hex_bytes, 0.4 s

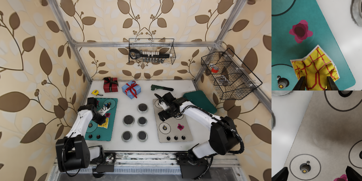R 217 785 384, -9 98 18, 89 0 46, 93. L -259 786 351, 12 97 19, 85 0 -53, 34. Camera 888, -1 78 63, 100 1 0

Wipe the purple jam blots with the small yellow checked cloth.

800800800800800800000AE23F988A8DF7E7370FFF
